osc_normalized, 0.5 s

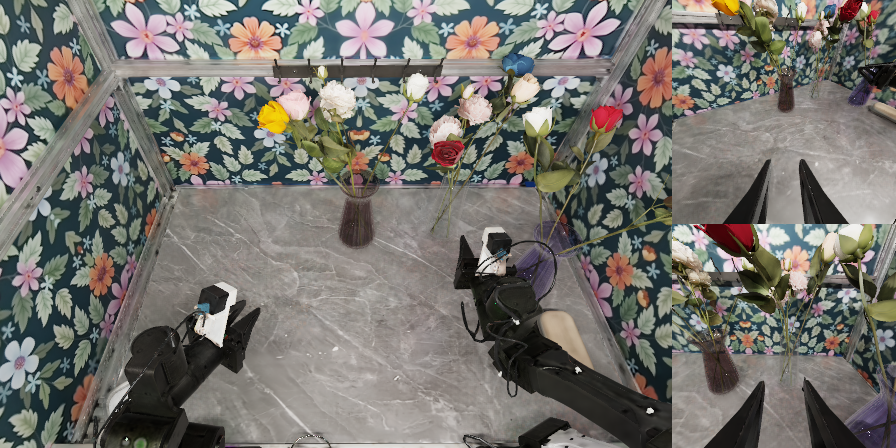R 355 -212 249, 100 1 1, 1 -100 2, 40. L 199 218 260, 84 -48 -26, -49 -87 0, 29. Camera -119 61 886, 63 0 -77, 0 -100 0

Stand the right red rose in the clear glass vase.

[-0.003, -0.001, -0.002, -0.007, 0.005, 0.000, 0.16, 0.000, 0.000, 0.000, 0.000, 0.000, 0.000, 0.37]
